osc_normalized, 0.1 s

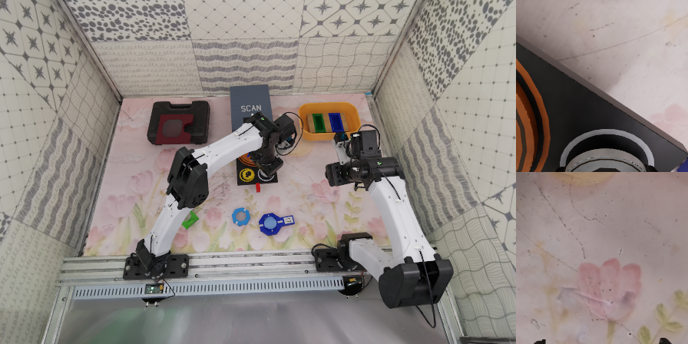R 231 -280 179, 47 10 -88, 21 -98 0, 62. L 293 -61 102, 5 -6 -100, -78 -62 0, 46. Camera -187 -10 941, 49 -2 -87, -4 -100 0

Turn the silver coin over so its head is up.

[0.000, 0.000, 0.000, 0.000, 0.000, 0.000, -0.37, 0.000, 0.000, 0.000, 0.000, 0.000, 0.000, 0.10]
